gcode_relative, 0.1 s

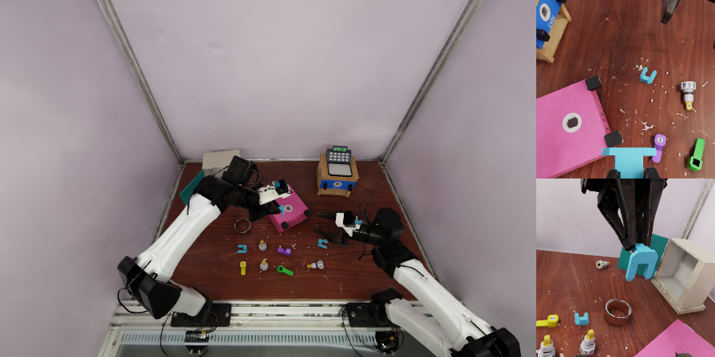R 212 -93 263, 28 96 -5, 94 -26 24, 47. L 255 44 287, 15 -72 -68, -99 -13 -8, 15. Camera -112 59 873, 64 1 -77, 0 -100 -2

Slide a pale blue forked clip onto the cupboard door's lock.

T1 G91 G1 X1.9 Y1.4 Z4.9 A0.3 B-0.9 C0.1 S46.9
T2 G91 G1 X8.3 Y15.3 Z-4.1 A1.7 B1.7 C6.9 S0.0
